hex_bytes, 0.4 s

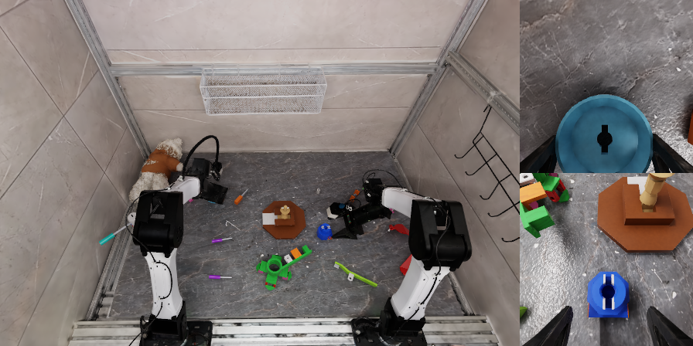R 264 839 449, -71 71 -1, -2 0 100, 71. L -185 868 613, 15 88 45, 94 0 -33, 83. Camera 897, 0 77 64, 100 0 0

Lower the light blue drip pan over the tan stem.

8008008008008008003D88BAA5F6F56BA809A36456
